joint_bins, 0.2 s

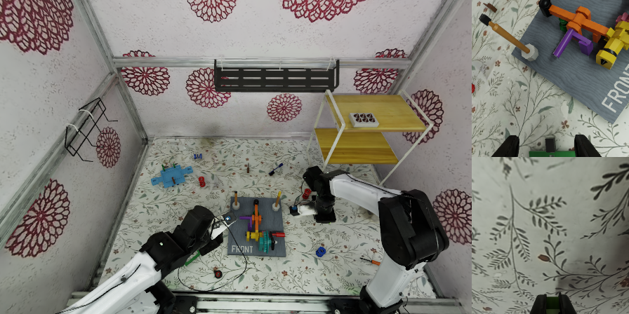R joints 18 106 67 -56 9 -69, 292 -236 39, -3 -19 -98, 100 -5 -2, 13. L joints -39 50 33 -33 -5 25, 210 154 139, 56 -34 -75, -78 -52 -35, 43. Camera -74 76 833, 65 2 -76, 2 -100 -1

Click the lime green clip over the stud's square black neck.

124 113 119 132 101 124 0 128 128 128 128 128 128 118
